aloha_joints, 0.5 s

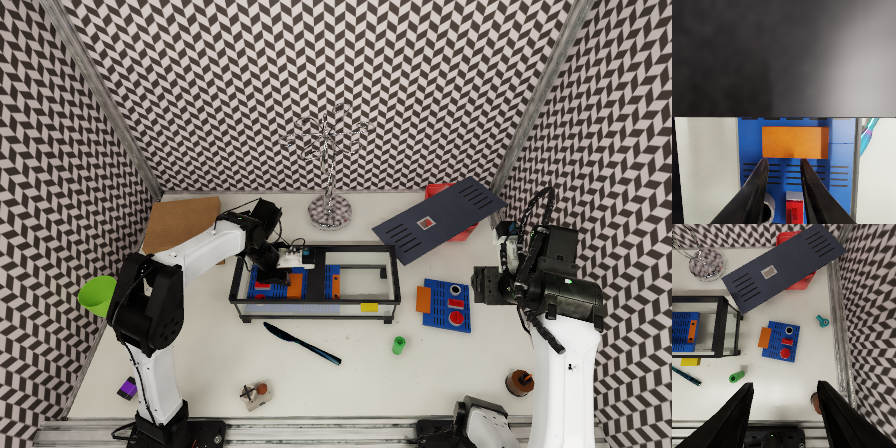R joints -17 57 71 -69 -10 -14, 236 -345 269, 58 1 -82, 0 -100 0, 65. L joints -24 112 85 -51 18 66, 358 93 84, 4 -37 -93, -100 1 -5, 30. Camera -119 -37 889, 63 0 -78, 0 -100 -1
[-0.411, 1.960, 1.491, -0.898, 0.314, 1.153, 0.32, -0.295, 0.994, 1.236, -1.209, -0.180, -0.244, 0.68]

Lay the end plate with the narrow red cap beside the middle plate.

[-0.426, 1.952, 1.486, -0.905, 0.383, 1.126, 0.32, -0.295, 0.994, 1.236, -1.209, -0.180, -0.244, 0.69]
